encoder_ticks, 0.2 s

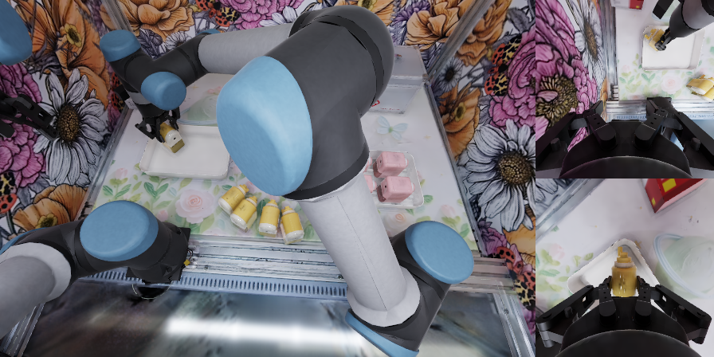R joints -129 -49 76 -117 -90 -3, 346 350 75, 0 0 -100, 82 -58 0, 45. L joints -160 -130 124 -84 -90 20, 160 503 290, 0 0 -100, -1 -100 0, 85. Camera -120 10 689, 47 3 -88, 7 -100 0
586,1486,2914,720,1025,2013,45,225,573,3463,1087,1023,2276,85

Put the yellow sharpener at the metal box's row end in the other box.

583,1486,2917,719,1025,2011,4,225,573,3463,1087,1023,2276,85
